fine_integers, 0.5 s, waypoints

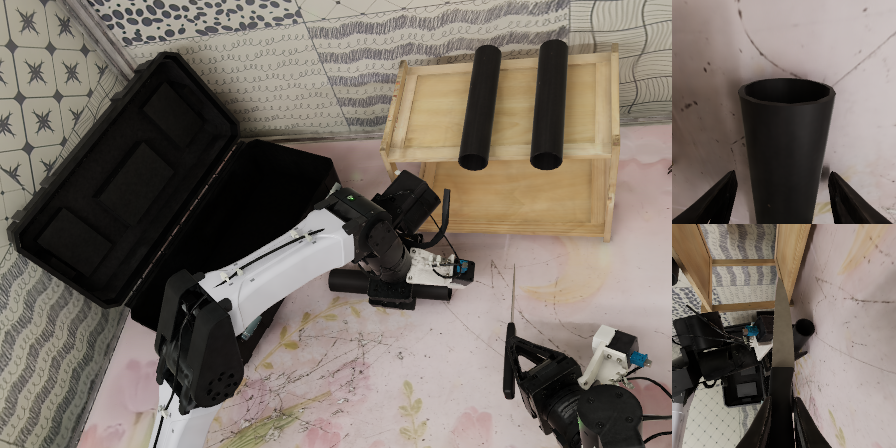R 290 -148 101, 76 61 -23, -19 -13 -97, 18. L 418 31 25, 15 0 -99, -99 3 -15, 68. Camera 0 -205 866, 50 36 -79, 19 -93 -30
28991,-14767,10146,-16571,8113,-6182,1845,41757,3099,2494,-21071,21806,-1586,6759

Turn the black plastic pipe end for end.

29000,-14764,10159,-16570,8112,-6182,0,41568,3191,2596,-21096,21795,-1483,6420
